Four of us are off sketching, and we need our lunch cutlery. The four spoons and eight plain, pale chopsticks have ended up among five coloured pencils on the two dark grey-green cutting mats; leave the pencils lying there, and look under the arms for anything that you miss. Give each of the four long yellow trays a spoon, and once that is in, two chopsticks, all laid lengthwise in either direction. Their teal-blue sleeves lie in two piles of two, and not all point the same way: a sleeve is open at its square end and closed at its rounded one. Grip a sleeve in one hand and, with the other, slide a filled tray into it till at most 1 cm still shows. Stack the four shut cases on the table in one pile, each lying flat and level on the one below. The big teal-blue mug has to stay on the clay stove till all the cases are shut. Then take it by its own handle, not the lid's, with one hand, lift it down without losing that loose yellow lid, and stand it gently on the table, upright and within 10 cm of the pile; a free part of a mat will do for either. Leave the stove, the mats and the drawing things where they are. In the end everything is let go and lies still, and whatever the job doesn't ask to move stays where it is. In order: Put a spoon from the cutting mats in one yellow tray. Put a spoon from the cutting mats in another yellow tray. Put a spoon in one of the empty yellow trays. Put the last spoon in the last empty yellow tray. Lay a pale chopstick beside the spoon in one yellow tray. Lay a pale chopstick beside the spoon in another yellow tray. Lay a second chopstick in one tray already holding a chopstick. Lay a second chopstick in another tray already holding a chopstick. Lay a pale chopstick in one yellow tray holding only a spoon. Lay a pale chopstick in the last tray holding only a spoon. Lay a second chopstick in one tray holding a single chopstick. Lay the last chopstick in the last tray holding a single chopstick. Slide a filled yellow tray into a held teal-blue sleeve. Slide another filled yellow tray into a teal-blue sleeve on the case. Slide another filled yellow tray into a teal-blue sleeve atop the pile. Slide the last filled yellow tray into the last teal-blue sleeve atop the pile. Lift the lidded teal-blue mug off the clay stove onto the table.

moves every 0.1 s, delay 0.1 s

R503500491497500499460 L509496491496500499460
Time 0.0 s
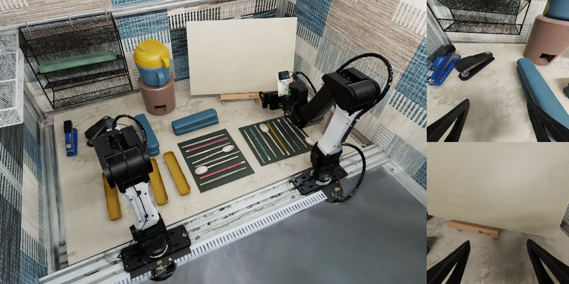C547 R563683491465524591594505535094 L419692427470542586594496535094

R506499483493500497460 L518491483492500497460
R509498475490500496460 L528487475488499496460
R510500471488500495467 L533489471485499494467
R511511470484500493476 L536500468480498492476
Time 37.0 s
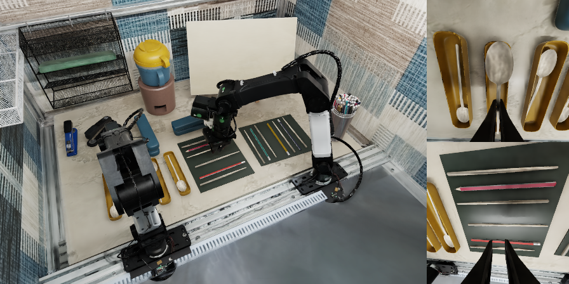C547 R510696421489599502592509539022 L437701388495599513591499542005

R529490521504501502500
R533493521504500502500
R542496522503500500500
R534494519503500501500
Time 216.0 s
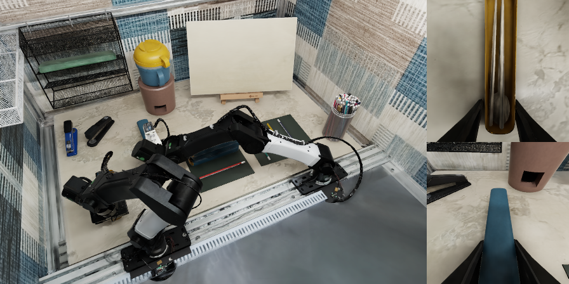C547 R444706436463544581590497543047 L424709365486592537593499536041

R500500499500500501460 L501500500499500499460
R500500500500500500460 L502500500499500499460
R500500500500500500460 L501500500499500499460
R499484500500500504490 L500487499
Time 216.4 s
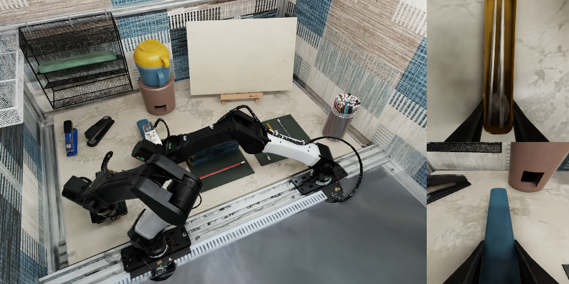C547 R444706436463544581590497543047 L424709365486592537593499536041

R499467500500500507490 L500475499
R498448501500500510490 L499460500500501500490
R498429501500500514490 L496451502501503502490
R497412501500499517490 L496453505501510502490
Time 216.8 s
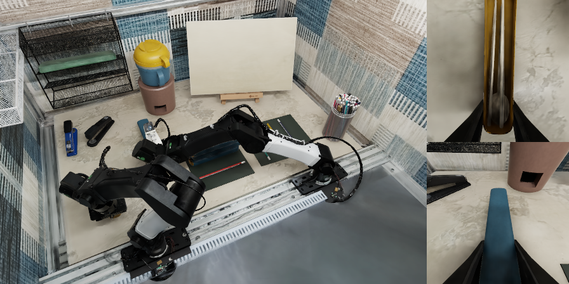C547 R445704436462544582590498543047 L424701366488592537593498536041

R497422501500499515490 L500470503500509501490
R498422501500498516490 L502476504500514500490
R505438500500495512490 L502479506500517499490
R512449500500491509490 L497474509501521501490
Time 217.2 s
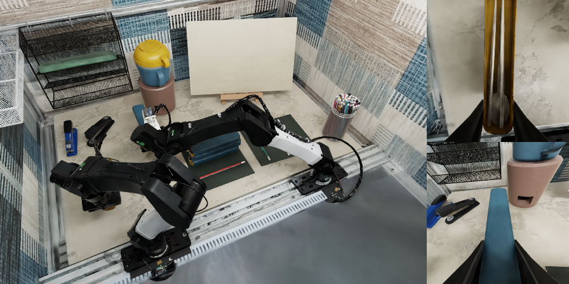C547 R444687436457539582590508543047 L424694366491593536596498528041

R516455499500488508490 L494473511503523502490
R515455500500485509490 L496475511503524502490
R515458501500483510490 L498478511503524502490
R515461500500481509490 L499479511503525502490
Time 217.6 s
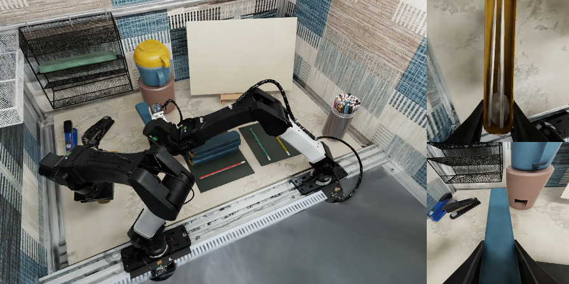C547 R452682434449540576584506554047 L422687369500593537600498506041

R519463502500479509490 L499479513503525502490
R521464501500477508490 L499479514503525501490
R525464499501474508490 L501480516503525501490
R526463496501472508490 L503481517503525501490
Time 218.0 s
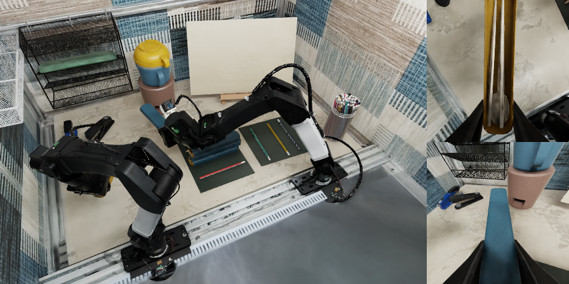C547 R463681435437542565573504568047 L420682372508593537599498484041

R528463494502470508490 L504483518503525500490
R529464493502468508490 L504484519503525500490
R530465491503467508490 L505485521503525500490
R531467490503466507490 L506485522503525500490
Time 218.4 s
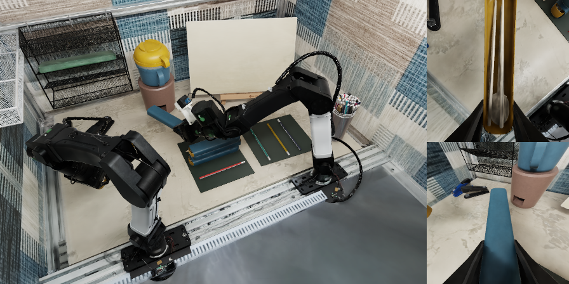C547 R474679436426544551558503582047 L419679376515593535593499464041

R532469488503465507490 L507487525503524499490
R533471485503465506490 L507488526503523499490
R535473483503464506490 L508490529503523499490
R537476481504463504490 L509491530503523499490
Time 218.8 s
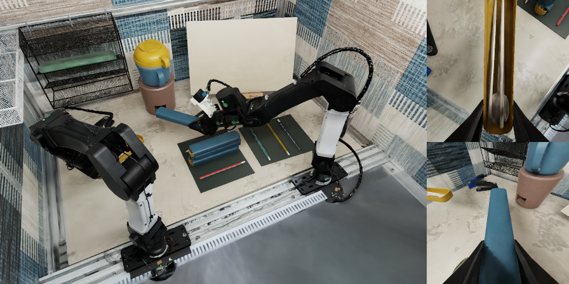C547 R488675437414544528532503595047 L420676385523593530581499441041

R540484480503463503490 L509491531503523499490
R543491478503463502490 L510492531502523498490
R541499475502465501490 L510492531502522498490
R539503474502467501490 L510493530502522498490
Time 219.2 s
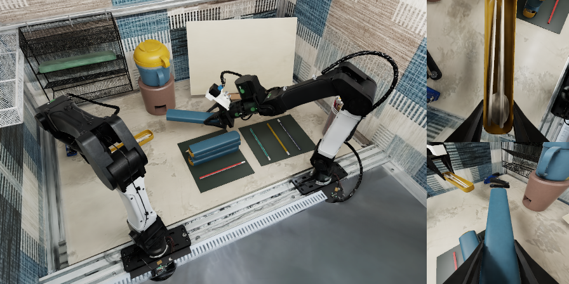C547 R501674438411545506507501600047 L422675395529592525565500424041

R535506473502469502490 L511493529501522498490
R534508475501472503490 L511494529501523498490
R524503477501478504490 L514496527501521498490
R515496479500484505490 L517499523500520498490
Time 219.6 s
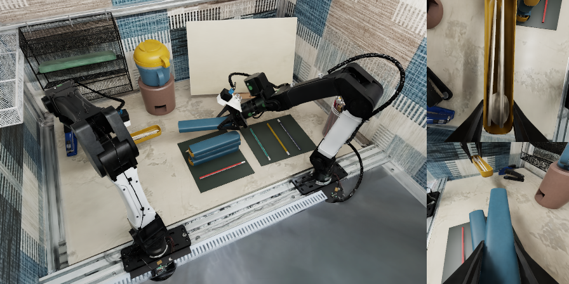C547 R510679436413548488487500599047 L423674406534592519547501412041

R507490481500488506490 L515499513499514498490
R505489485499491506490 L515501510499510498490
R504489487499493506490 L514502507499508499490
R504489488499494505490 L513503508500507499490
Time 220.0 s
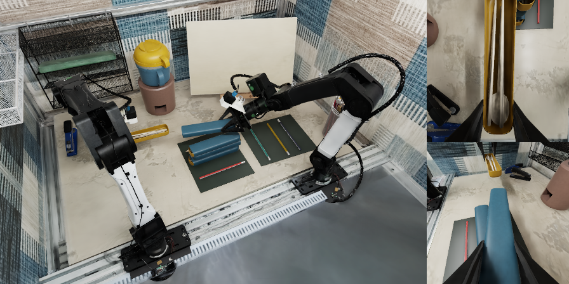C547 R511679435414548484482499598047 L427675410536592515537501407041

R503490489499495505490 L511503507500506499490
R502491493499496504490 L508504506500504499490
R501496496499498502490 L507504505500503499490
L508505505500503499490
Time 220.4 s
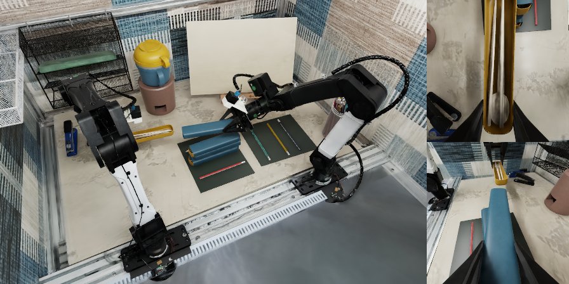C547 R512677431413544479476499597047 L430676413537592514533501406041

L509506505499503499490
L510507504499503499490
L509507503499503499490
L506506502
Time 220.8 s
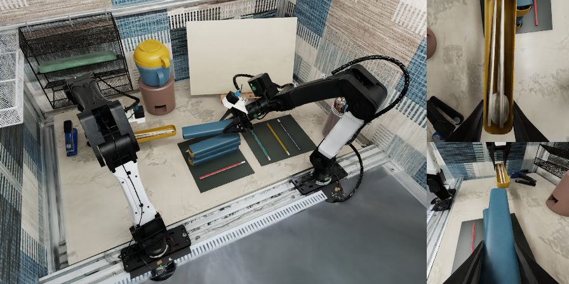C547 R512677431413544478476500597047 L432677414537592514530502405041

L504504501
L502503500
L503503500
L503503500
